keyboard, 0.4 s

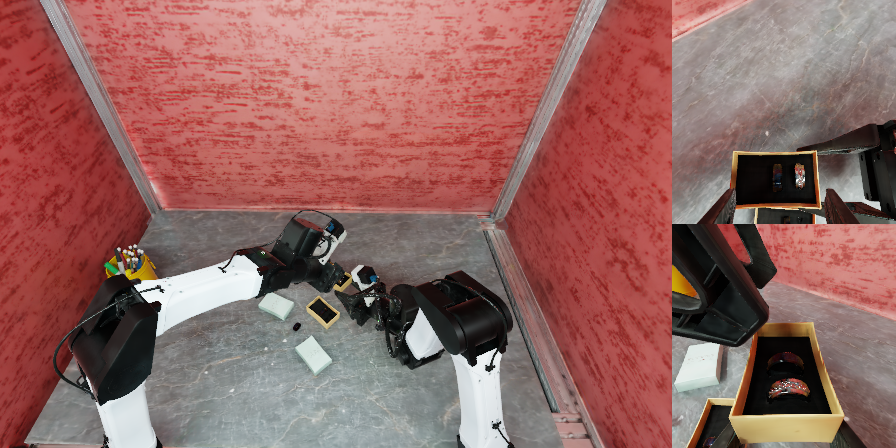R 23 734 503, -74 14 66, 66 0 75, 45. L -12 659 510, 48 69 54, 75 0 -66, 53. Camera 815, 0 71 71, 100 0 0

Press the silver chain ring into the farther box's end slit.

R> x3 L> d5 f11 s1 x10
